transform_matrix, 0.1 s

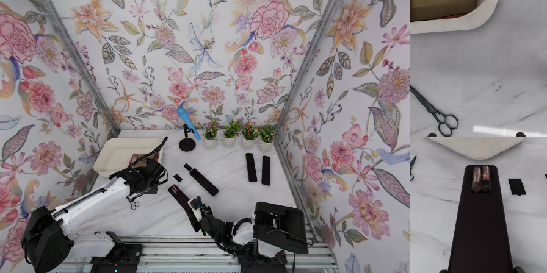R 166 -2 81, 66 66 -35, 70 -71 -2, 47. L 255 209 134, 42 22 -88, 2 -97 -23, 58. Camera -112 -68 870, 68 0 -73, 0 -100 0
right matrix: 0.259 0.703 0.662 0.166 0.231 -0.711 0.664 -0.002 0.938 -0.019 -0.347 0.081; gripper: 0.047
left matrix: 0.906 0.020 0.422 0.255 -0.081 -0.972 0.220 0.209 0.415 -0.234 -0.879 0.134; gripper: 0.058

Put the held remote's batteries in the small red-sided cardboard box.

right gripper: 0.002
left matrix: 0.894 -0.394 0.212 0.243 -0.418 -0.905 0.077 0.146 0.162 -0.158 -0.974 0.131
